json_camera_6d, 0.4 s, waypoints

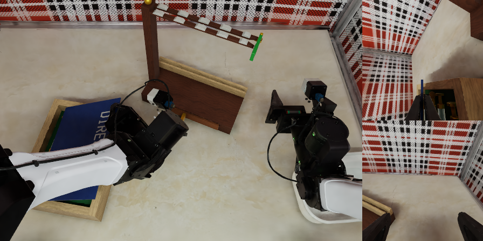R 271 -60 727, 2 -79 61, 100 0 -3, 87. L -152 -28 716, -49 -58 65, 39 52 76, 3. Camera 755, 3 -47 -88
{"right": {"position": [0.271, -0.060, 0.727], "rotation": [-0.021, -0.607, -0.794, 1.000, 0.000, -0.026], "gripper": 0.087}, "left": {"position": [-0.152, -0.028, 0.716], "rotation": [0.780, -0.625, 0.032, 0.386, 0.521, 0.761], "gripper": 0.003}}

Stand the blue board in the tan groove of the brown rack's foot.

{"right": {"position": [0.231, -0.061, 0.726], "rotation": [-0.019, -0.585, -0.811, 0.997, -0.074, 0.029], "gripper": 0.082}, "left": {"position": [-0.151, -0.060, 0.677], "rotation": [0.785, -0.620, 0.005, 0.397, 0.508, 0.764], "gripper": 0.000}}
